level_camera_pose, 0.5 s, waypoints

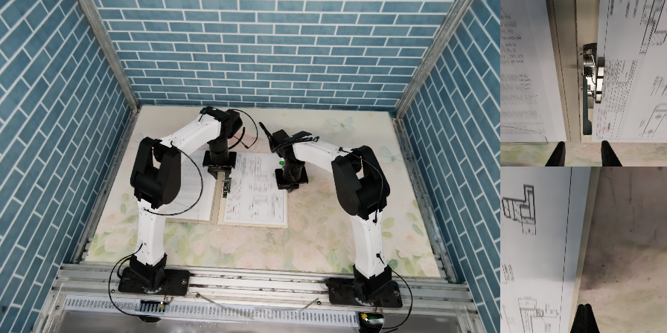R 128 877 503, 2 100 -2, 99 -2 10, 0. L -105 816 521, -2 99 -13, 100 1 -6, 31. Camera 906, -1 82 57, 100 1 0
R532719376502600498599498510000 L474704380498599487600501494031

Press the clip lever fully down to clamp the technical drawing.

R532719376501600498599499511000 L474704380498599487600501494030
